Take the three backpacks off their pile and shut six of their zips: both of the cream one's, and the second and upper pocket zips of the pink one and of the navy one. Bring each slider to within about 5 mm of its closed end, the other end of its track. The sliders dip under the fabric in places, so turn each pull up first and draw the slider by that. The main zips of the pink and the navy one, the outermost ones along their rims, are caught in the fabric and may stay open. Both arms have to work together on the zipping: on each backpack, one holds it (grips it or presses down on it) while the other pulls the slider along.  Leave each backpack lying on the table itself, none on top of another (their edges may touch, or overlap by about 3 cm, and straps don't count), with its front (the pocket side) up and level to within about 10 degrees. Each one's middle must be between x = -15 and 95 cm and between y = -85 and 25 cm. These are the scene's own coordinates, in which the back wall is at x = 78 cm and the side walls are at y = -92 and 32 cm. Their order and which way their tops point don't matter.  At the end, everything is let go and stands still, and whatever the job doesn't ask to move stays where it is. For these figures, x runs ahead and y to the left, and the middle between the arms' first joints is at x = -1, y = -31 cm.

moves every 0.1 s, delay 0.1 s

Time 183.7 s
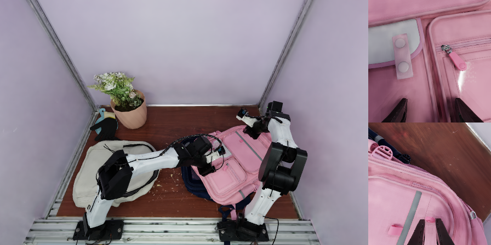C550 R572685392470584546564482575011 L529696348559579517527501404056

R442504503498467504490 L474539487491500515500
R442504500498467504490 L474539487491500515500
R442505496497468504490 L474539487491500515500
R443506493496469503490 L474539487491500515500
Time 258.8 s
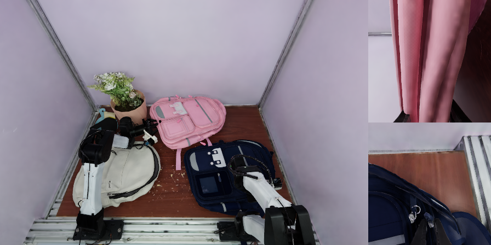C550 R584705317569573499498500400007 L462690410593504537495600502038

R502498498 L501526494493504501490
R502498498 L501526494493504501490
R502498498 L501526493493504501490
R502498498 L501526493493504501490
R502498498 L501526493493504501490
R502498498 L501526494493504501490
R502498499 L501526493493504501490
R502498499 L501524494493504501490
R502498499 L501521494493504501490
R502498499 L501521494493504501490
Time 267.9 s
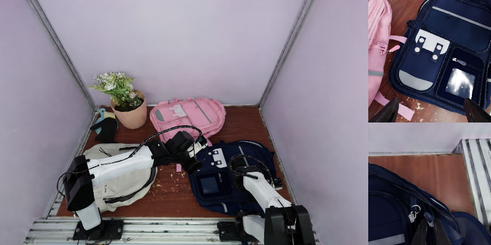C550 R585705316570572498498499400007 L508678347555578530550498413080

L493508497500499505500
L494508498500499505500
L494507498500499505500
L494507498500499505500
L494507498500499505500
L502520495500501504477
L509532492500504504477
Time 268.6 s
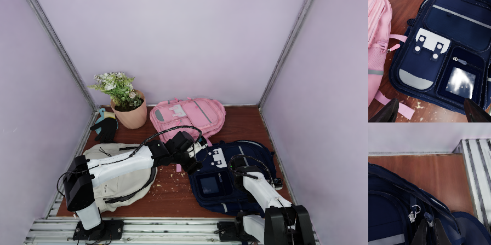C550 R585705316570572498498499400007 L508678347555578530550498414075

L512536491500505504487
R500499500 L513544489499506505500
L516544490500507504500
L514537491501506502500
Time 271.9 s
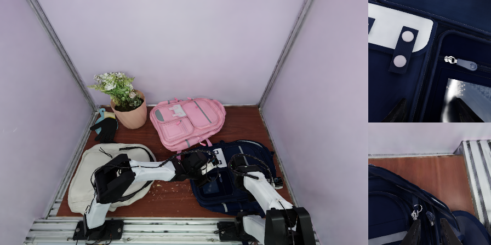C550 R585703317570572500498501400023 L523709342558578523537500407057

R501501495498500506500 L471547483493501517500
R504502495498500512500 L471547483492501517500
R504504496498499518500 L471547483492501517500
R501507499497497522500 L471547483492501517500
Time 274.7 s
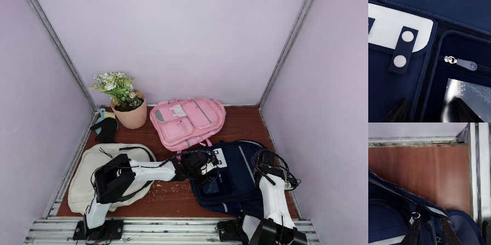C550 R589702316544590498498499400023 L523709342558578523537500407057

R497507500 L471547483493501517500
R497506500 L471547483492501517500
R497506500 L471547483492501517500
R497506500 L471547483492501517500
R497506500 L471547483493501517500
R497506500 L471547483492501517500
R498506500 L471547483492501517500
R497506500 L471547483492501517500
R498506500 L471547483493501517500
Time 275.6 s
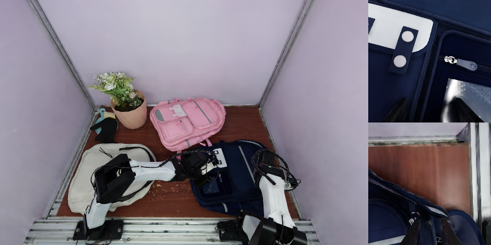C550 R589702316544590498498498400023 L523709342558578523537500407057

R497506499 L471547483493501517500
R498506499500500502478 L471547483492501517500
R497506499500500502478 L471547483492501517500
R498506499500500501491 L471547483492501517500
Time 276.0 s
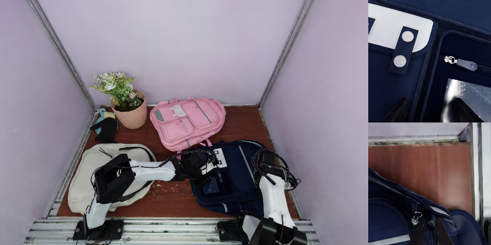C550 R589702317543590499498500400010 L523709342558578523537500407057

R497506498499500501492 L471547483492501517500
R498506498499500501492 L470547483492501517500
R498506497 L471547483492501517500
R498506497 L471547483492501517500
R498506497 L470547483492501517500
R498506497 L470547483492501517500
R498506497 L471547483492501517500
R498506497 L470547483492501517500
R498506497 L471547483492501517500
R498506497 L471547483492501517500
R498506497 L471547483492501517500
R498506497 L471547483492501517500
R498505497 L470547483492501517500
R498506497 L471547483492501517500
R497506496 L470547483492501517500
R497506496 L470547483492501517500
R498506496 L470547483492501517500
R507505504499493502492 L470547483492501517500
R517505511498485501492 L471547483492501517500
R523505520498477501492 L470547483492501517500
R526504525498473500492 L470547483492501517500
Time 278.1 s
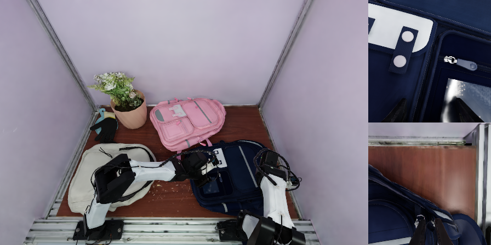C550 R591702319542591503505501400009 L523709342558578523537500407057

R526503530498471499492 L470547483492501517500
R525502532498471499492 L470547483492501517500
R522502534498471498492 L470547483492501517500
R520502536499471498492 L470547483492501517500
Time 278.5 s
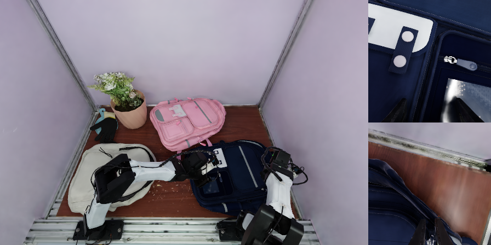C550 R598702327540591513530501405009 L523709342558578523537500407057

R517502538499471498492 L470547483492501517500
R514502539499470499492 L471547483492501517500
R511502540499470499492 L470547483492501517500
R508504539499471500492 L470547483492501517500
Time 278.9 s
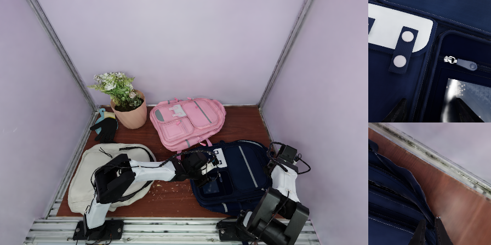C550 R603702337536591522554498416009 L523709342558578523537500407057

R504505539500471500492 L470547483492501517500
R502505539500471500492 L471547483492501517500
R499505540500470500492 L471547483492501517500
R496505541500470500492 L470547483492501517500
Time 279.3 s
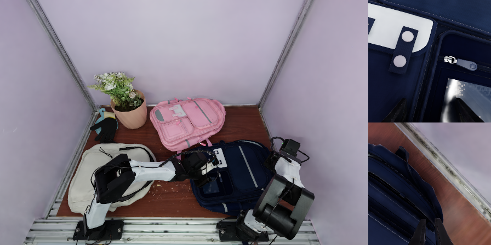C550 R605702348529591530574498433009 L523709342558578523537500407057

R494505541499470500492 L470547483492501517500
R492505541500470500492 L470547483492501517500
R488505540500470500492 L470547483492501517500
R486505539500470500492 L470547483492501517500
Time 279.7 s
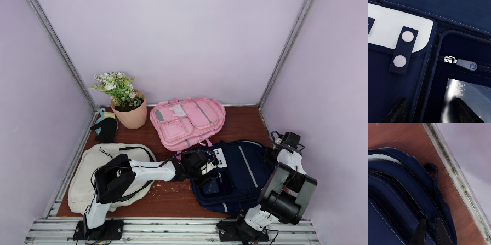C550 R604702359520591537589498455009 L523709342558578523537500407057

R483505537499470500492 L470547483492501517500
R481505537499470499492 L470547483492501517500
R478506535499470500492 L470547483492501517500
R475506534500470500492 L470547483492501517500
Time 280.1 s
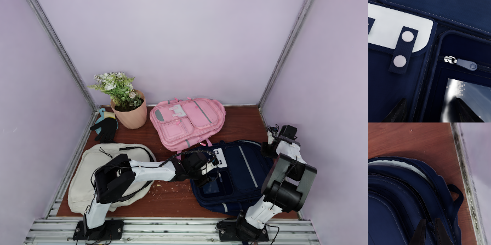C550 R601702369510591540598498480009 L523709342558578523537500407057

R472506533500469500492 L470547483492501517500
R470506531500469500492 L470547483492501517500
R467506529499469500492 L470547483492501517500
R465507527499469500492 L470547483492501517500
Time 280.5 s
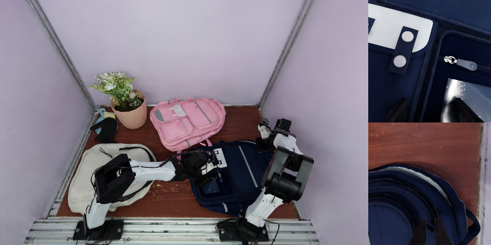C550 R594702378500591541600497506009 L523709342558578523537500407057

R463507525499468500492 L470547483492501517500
R461507523499468501492 L470547483492501517500
R458507520499468501492 L470547483492501517500
R457507517499468502492 L470547483492501517500
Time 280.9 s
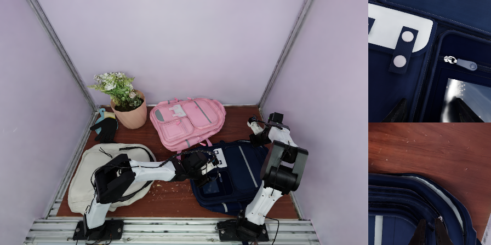C550 R586702386490591539595496532009 L523709342558578523537500407057

R456507514499468502492 L470547483492501517500
R454507511499468502492 L470547483492501517500
R453507507499467502492 L470547483492501517500
R452508505499467503492 L470547483492501517500
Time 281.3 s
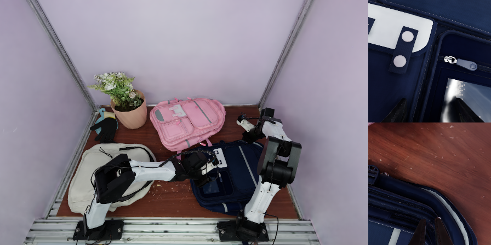C550 R576702390481592535583495556009 L523709342558578523537500407057

R451507502498467503492 L470547483492501517500
R451507499498467503492 L470547483492501517500
R451507496498467503492 L470547483492501517500
R452507493498468504492 L470547483492501517500
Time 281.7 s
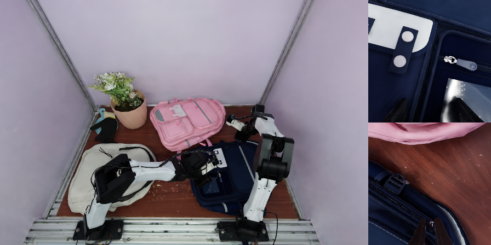C550 R565702392473592529565495576009 L523709342558578523537500407057

R452508489497468504492 L470547483492501517500
R452508486497468504492 L470547483492501517500
R453508482497467503492 L470547483492501517500
R454508479496467503492 L470547483492501517500
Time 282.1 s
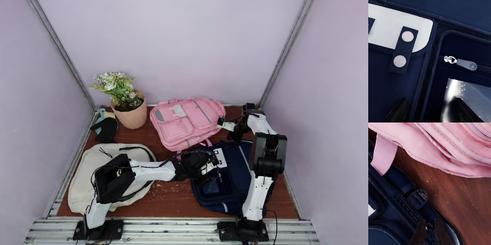C550 R554702392467592521542494591009 L523709342558578523537500407057

R456508476495469504492 L470547483492501517500
R459508474494472504492 L470547483492501517500
R466507476493477505492 L470547483492501517500
R469507475492481505493 L470547483492501517500
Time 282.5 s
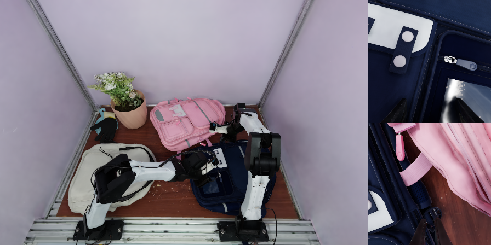C550 R544702388465593514515491598008 L523709342558578523537500407057

R472507475492484505493 L470547483492501517500
R474507475491486505493 L470547483492501517500
R476507475491487505493 L470547483492501517500
R477507476491489505494 L470547483492501517500
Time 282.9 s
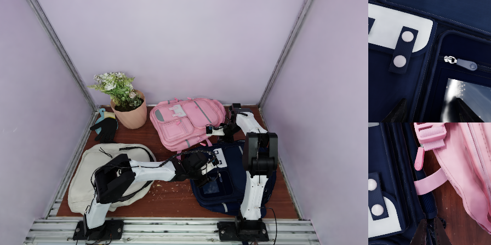C550 R540703386464593509500490600007 L523709342558578523537500407057

R479507477490491505494 L470547483492501517500
R479507478490494505494 L470547483492501517500
R479507480490496505494 L470547483492501517500
R478507481490497506494 L470547483492501517500
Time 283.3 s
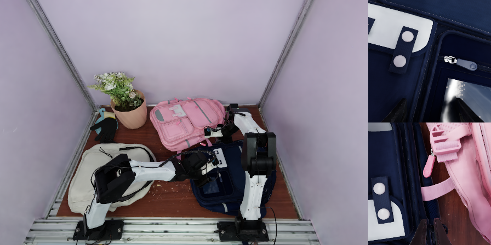C550 R538703385464593507493490599007 L523709342558578523537500407057

R480507481490498506494 L470547483492501517500
R480507481490498506494 L470547483492501517500
R480506481490498506494 L470547483492501517500
R480506481490498506494 L470547483492501517500
R480506482490498506494 L470547483492501517500
R480506482490498506494 L470547483492501517500
R481506482490498506494 L470547483492501517500
R481506482490498506494 L470547483492501517500
R486504486493499505515 L470547483492501517500
R491503491495499503515 L470547483492501517500
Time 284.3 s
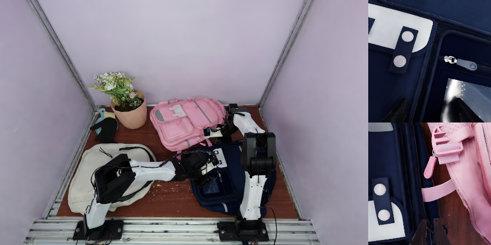C550 R537703385465593506492490599008 L523709342558578523537500407057

R494501495497500502513 L470547483492501517500
R500498501500501500500 L470547483492501517500
R500498501 L470547483492501517500
R500498501 L470547483492501517500
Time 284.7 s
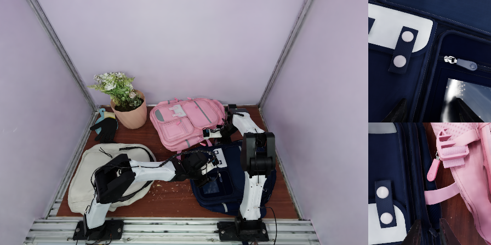C550 R537703384465594505492491599021 L523709342558578523537500407057

R503478500 L470547483492501517500
R508458499 L470547483492501517500
R522449493503504497500 L470547483492501517500
R537449486505507494500 L470547483492501517500
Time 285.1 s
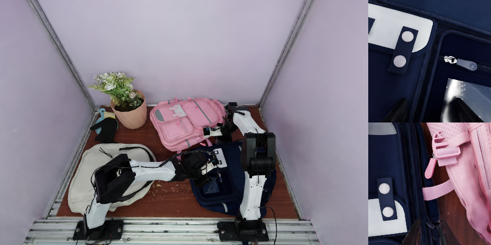C550 R538699385466594507492490599021 L523709342558578523537500407057

R545461475504509491500 L470547483492501517500
R545470473504510490500 L470547483492501517500
R538481475503509491500 L470547483492501517500
R536487476503508490500 L470547483492501517500
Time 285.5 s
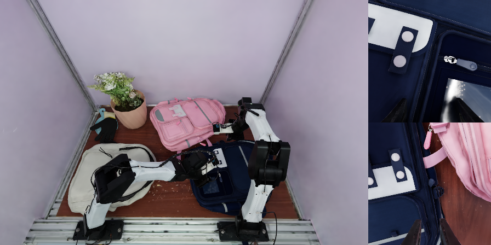C550 R552687380476596516501484599021 L523709342558578523537500407057

R537486478505509490500 L470547483492501517500
R536485481506509490500 L470547483492501517500
R536483481507510489500 L470547483492501517500
R536484480507510489500 L470547483492501517500
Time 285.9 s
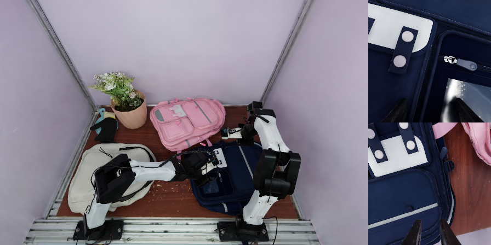C550 R563685372488597520509481598021 L523709342558578523537500407057

R533487480506509490500 L470547483492501517500
R533487478506510489500 L470547483492501517500
R533488477507511488500 L470547483492501517500
R529489478506510489500 L470547483492501517500
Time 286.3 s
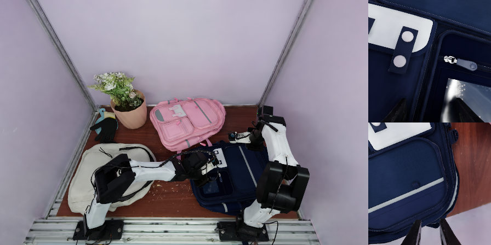C550 R574682365501597525516475595021 L523709342558578523537500407057

R520489487507529499500 L470547483492501517500
R511491497507547509500 L470547483492501517500
R504495502508563517500 L470547483492501517500
R502496502509572521500 L470547483492501517500
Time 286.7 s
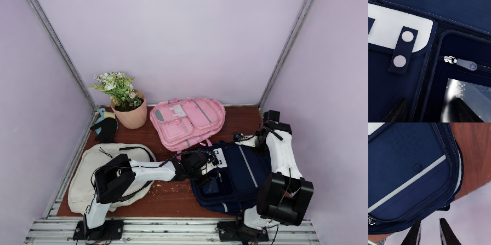C550 R579681359511596526542472586021 L523709342558578523537500407057

R501496503510577523500 L470547483492501517500
R501496503510579524500 L470547483492501517500
R501496503510580524500 L470547483492501517500
R501496503510580524500 L470547483492501517500
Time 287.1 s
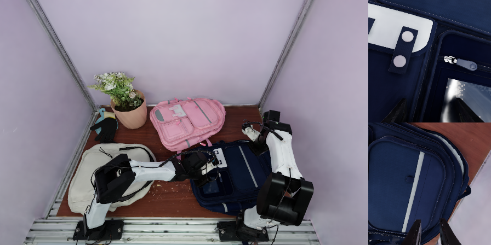C550 R579681359511596525592480535021 L523709342558578523537500407057

R501496503510581525500 L470547483492501517500
R501496503510581525500 L470547483492501517500
R508502492505567520500 L470547483492501517500
R515509481499551517500 L470547483492501517500
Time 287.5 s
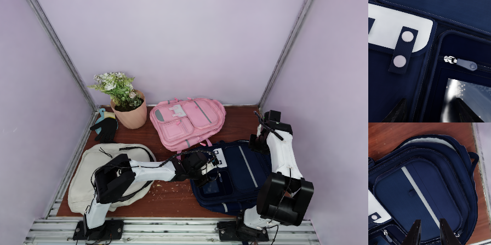C550 R579681359510597524592500461021 L523709342558578523537500407057

R518514471495539514500 L470547483492501517500
R517515466493532514500 L470547483492501517500
R511514465492527513500 L470547483492501517500
R509513466492525513500 L470547483492501517500
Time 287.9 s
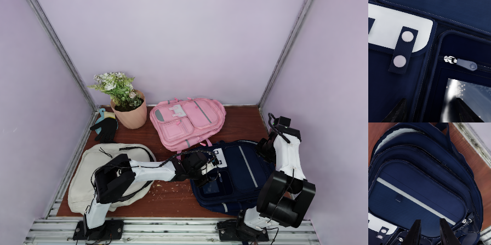C550 R586686350506599515567507426021 L523709342558578523537500407057

R506512466492524513500 L470547483492501517500
R504512465492524513500 L470547483492501517500
R501511464492524513500 L470547483492501517500
R499510465492523513500 L470547483492501517500
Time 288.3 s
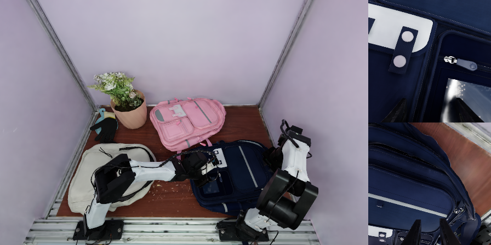C550 R591690340499600506546506411021 L523709342558578523537500407057

R496506476494517511500 L470547483492501517500
R495503479495515510500 L470547483492501517500
R494503481496514509500 L470547483492501517500
R494504479495515510500 L470547483492501517500
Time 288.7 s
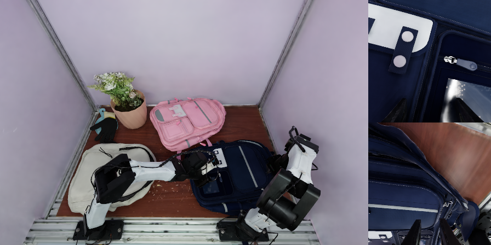C550 R592692332491600501528504404021 L523709342558578523537500407057

R493503484496511508500 L470547483492501517500
R493501487497510507500 L470547483492501517500
R492501489497509507500 L470547483492501517500
R493501488497509507500 L470547483492501517500
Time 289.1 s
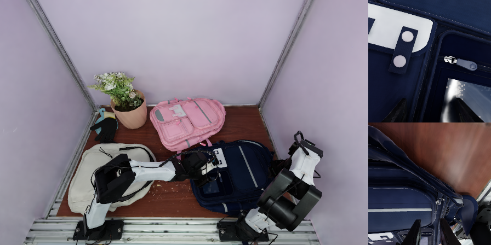C550 R591694327486599499517501401021 L523709342558578523537500407057

R493500488497508507500 L470547483492501517500
R493500488497508507500 L470547483492501517500
R493500488497508507500 L470547483492501517500
R492500490497507506500 L470547483492501517500
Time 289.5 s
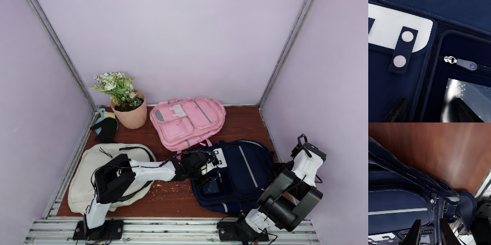C550 R591695324483598498510500400021 L523709342558578523537500407057

R492499493498505506500 L470547483492501517500
R493498495498503505500 L470547483492501517500
R494498497499503504500 L470547483492501517500
R494498497499502504500 L470547483492501517500
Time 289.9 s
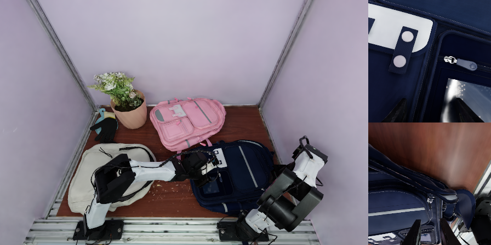C550 R591695323481598498506499400021 L523709342558578523537500407057

R494498497499502504500 L470547483492501517500
R494498497499502504500 L470547483492501517500
R494498497499502504500 L470547483492501517500
R494498497499502504500 L470547483492501517500
R494498497499502504500 L470547483492501517500
R494498497499502503500 L470547483492501517500
R495498498499501503500 L470547483492501517500
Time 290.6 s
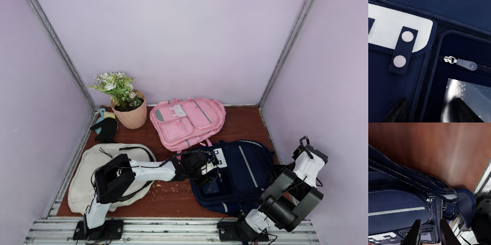C550 R590695322479598498505499400021 L523709342558578523537500407057

R497499499 L470547483492501517500
R498499499 L470547483492501517500
L470547483492501517500
L470547483492501517500
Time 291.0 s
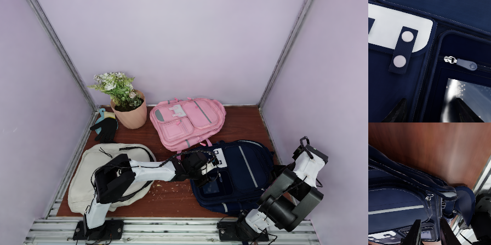C550 R590695322478598497504498400021 L523709342558578523537500407057

L470547483492501517500
L470547483492501517500
R497511502500500503500 L470547483492501517500
R497521504500500504500 L470547483492501517500
R497525504500500504500 L470547483492501517500
R501524506 L470547483492501517500
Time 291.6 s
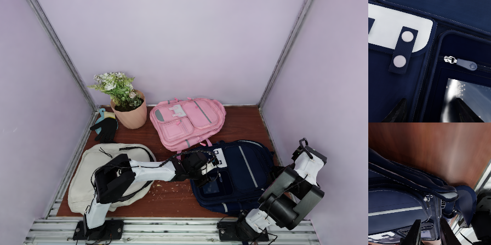C550 R588698321474596495504496400021 L523709342558578523537500407057

R504520507503500498500 L470547483492501517500
R505517507503500497500 L470547483492501517500
R505515506503500497500 L470547483492501517500
R505514506502500498500 L470547483492501517500
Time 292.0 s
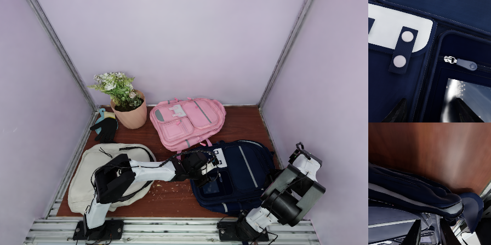C550 R588704321472596495504496400021 L523709342558578523537500407057

R504513506 L470547483492501517500
R504512505 L470547483492501517500
R504511504501499497500 L470547483492501517500
R505511503501499497500 L470547483492501517500
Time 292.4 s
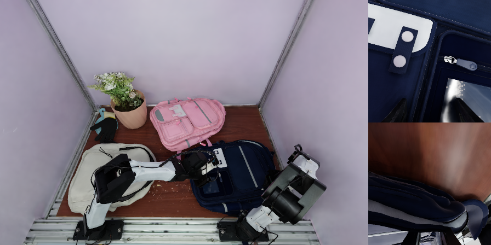C550 R588707322472596495504496400021 L523709342558578523537500407057

R505509502501499497500 L470547483492501517500
R504506502 L470547483492501517500
R504504502 L470547483492501517500
R504504502 L470547483492501517500
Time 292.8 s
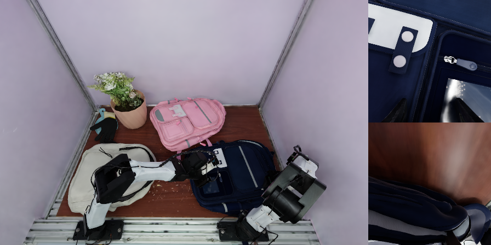C550 R588709322473596496504497400021 L523709342558578523537500407057

R504504502 L470547483492501517500
R503503502 L470547483492501517500
R503503502 L470547483492501517500
R503503502 L470547483492501517500
R503503502 L470547483492501517500
R503503502 L470547483492501517500
R503503502 L470547483492501517500
R503502502 L470547483492501517500
R503502502 L470547483492501517500
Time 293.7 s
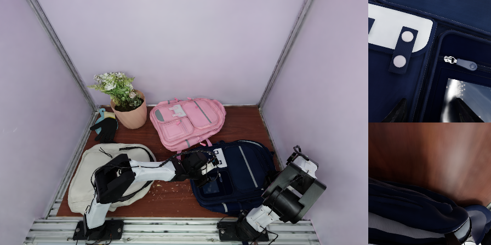C550 R588709322473596496504497400021 L523709342558578523537500407057

R503502502 L470547483492501517500
R503502502 L470547483492501517500
R503502502 L470547483492501517500
R503502502 L470547483492501517500
R503502502 L470547483492501517500
R504501501 L470547483492501517500
R503501501 L470547483492501517500
R503501501 L470547483492501517500
R503501502 L470547483492501517500
R503501501 L470547483492501517500
R503501501 L470547483492501517500
R503501501 L470547483492501517500
R503501501 L470547483492501517500
R503501501500500499479 L470547483492501517500
R503501501500500499479 L470547483492501517500
R503501501500500499489 L470547483492501517500
